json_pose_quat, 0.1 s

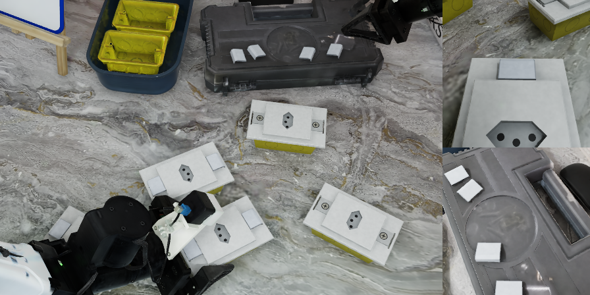R 520 -220 140, 30 70 -65, 92 -40 -1, 39. L 176 14 47, 40 -76 -51, -89 -46 0, 89. Camera -110 3 746, 54 -1 -84, -1 -100 1
{"right": {"position": [0.520, -0.220, 0.140], "rotation": [0.233, -0.762, -0.495, -0.346], "gripper": 0.039}, "left": {"position": [0.176, 0.014, 0.047], "rotation": [0.258, 0.742, -0.450, 0.425], "gripper": 0.089}}

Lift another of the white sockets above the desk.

{"left": {"position": [0.177, 0.012, 0.047], "rotation": [0.258, 0.742, -0.450, 0.424], "gripper": 0.090}}
